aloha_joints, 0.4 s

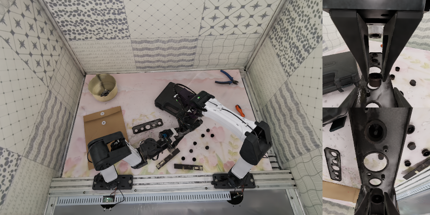R joints 42 97 87 -73 -14 96, 221 -54 155, -10 25 -96, -81 -58 -7, 20. L joints -62 98 17 77 -6 4, 206 -31 129, 57 -82 -7, -82 -57 -5, 49. Camera -139 38 977, 51 2 -86, -1 -100 -2
[-1.074, 1.716, 0.302, 1.349, -0.112, 0.072, 0.53, 0.733, 1.695, 1.514, -1.281, -0.239, 1.672, 0.21]

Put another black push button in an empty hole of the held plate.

[-1.069, 1.716, 0.303, 1.347, -0.099, 0.076, 0.27, 0.731, 1.710, 1.513, -1.270, -0.228, 1.676, 0.17]
